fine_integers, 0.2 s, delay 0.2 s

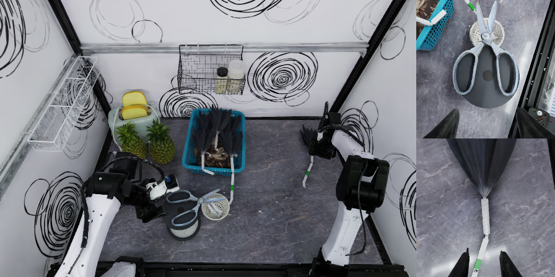R 470 -416 82, 30 -10 -95, -29 -96 1, 37. L 187 207 220, 16 -50 -85, -95 -33 1, 66. Camera -123 60 929, 63 0 -78, -1 -100 0
47020,-41640,8224,30143,-4487,4869,3731,18668,20671,21974,22381,-15898,6268,6589

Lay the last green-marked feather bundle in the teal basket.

49502,-42709,4071,30389,-3558,4879,3868,18670,20673,21959,22401,-15880,6252,6570
